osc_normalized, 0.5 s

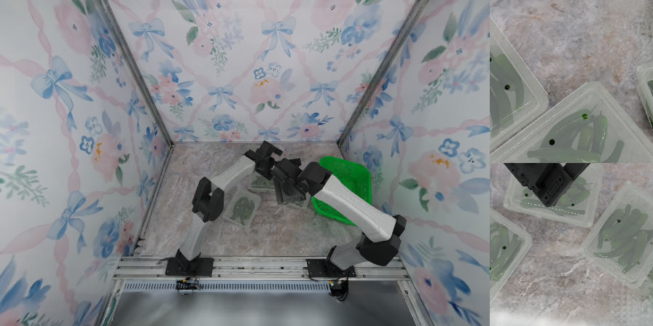R 200 -103 230, 42 4 -91, 16 -99 3, 55. L 413 -37 108, 44 -38 -81, -66 -76 0, 73. Camera -126 59 886, 62 1 -78, 1 -100 -1

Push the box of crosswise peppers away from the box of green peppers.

[0.323, -0.234, -0.195, -0.045, 0.173, -0.060, -1.00, 0.002, 0.004, -0.125, -0.002, 0.000, 0.002, -0.97]
